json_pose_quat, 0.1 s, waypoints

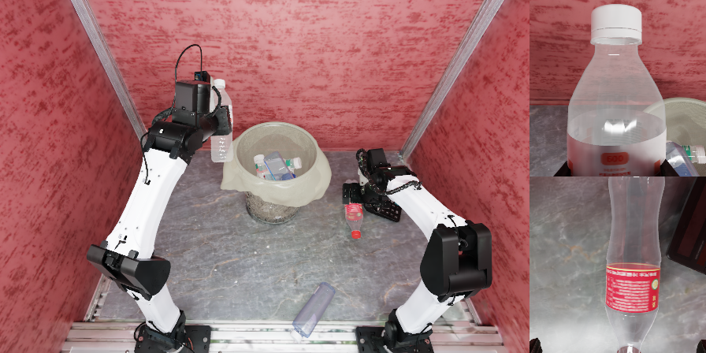R 391 -260 134, 34 0 -94, -8 -100 -2, 89. L 465 181 423, 87 -14 -47, -8 -99 15, 50. Camera -112 55 880, 63 0 -78, 1 -100 0
{"right": {"position": [0.391, -0.260, 0.134], "rotation": [0.005, -0.984, 0.041, -0.175], "gripper": 0.089}, "left": {"position": [0.465, 0.181, 0.423], "rotation": [0.084, 0.856, 0.001, 0.510], "gripper": 0.050}}

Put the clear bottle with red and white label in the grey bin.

{"right": {"position": [0.388, -0.267, 0.118], "rotation": [-0.003, -0.989, 0.052, -0.141], "gripper": 0.090}, "left": {"position": [0.485, 0.131, 0.443], "rotation": [0.085, 0.841, 0.010, 0.534], "gripper": 0.007}}
